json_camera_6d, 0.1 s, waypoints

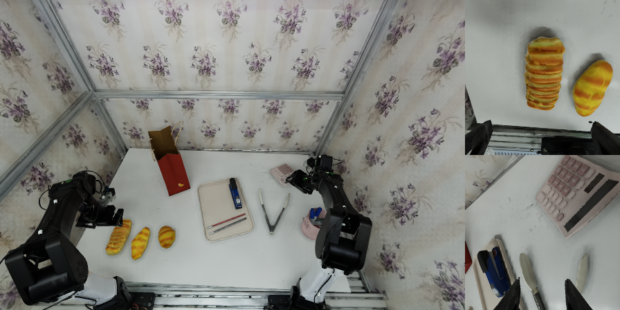R 269 121 901, -36 11 93, 80 54 25, 43. L -478 267 763, -1 69 72, 100 -2 3, 94. Camera 873, 1 -68 -73
{"right": {"position": [0.269, 0.121, 0.901], "rotation": [0.477, -0.834, 0.277, 0.804, 0.541, 0.246], "gripper": 0.043}, "left": {"position": [-0.478, 0.267, 0.763], "rotation": [-0.032, -0.719, 0.694, 0.999, -0.019, 0.027], "gripper": 0.094}}

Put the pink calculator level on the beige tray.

{"right": {"position": [0.298, 0.118, 0.904], "rotation": [0.563, -0.790, 0.242, 0.721, 0.613, 0.325], "gripper": 0.044}, "left": {"position": [-0.478, 0.267, 0.763], "rotation": [-0.042, -0.713, 0.700, 0.999, -0.025, 0.034], "gripper": 0.095}}
